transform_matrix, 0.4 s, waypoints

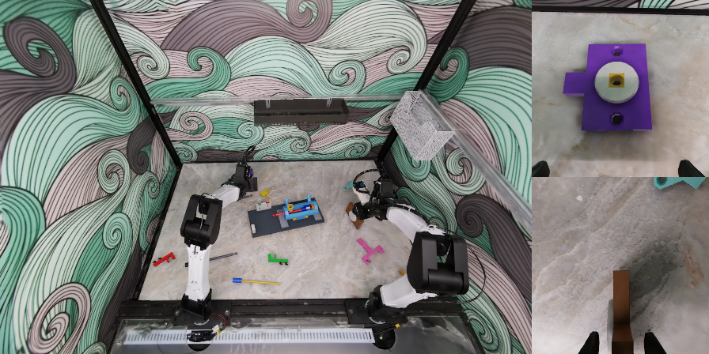R 369 -321 86, 48 13 -87, 26 -96 0, 32. L 549 186 59, 71 3 -71, 5 -100 0, 92. Camera -114 61 905, 64 1 -77, -1 -100 -2
right matrix: 0.837 0.264 0.480 0.369 0.230 -0.965 0.130 -0.321 0.497 0.002 -0.868 0.086; gripper: 0.032
left matrix: 0.707 0.045 0.706 0.549 0.033 -0.999 0.031 0.186 0.706 0.002 -0.708 0.059; gripper: 0.092

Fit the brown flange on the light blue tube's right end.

right matrix: 0.835 0.264 0.483 0.369 0.229 -0.965 0.131 -0.321 0.500 0.002 -0.866 0.090; gripper: 0.000
left matrix: 0.704 0.049 0.708 0.549 0.038 -0.999 0.031 0.186 0.709 0.005 -0.705 0.059
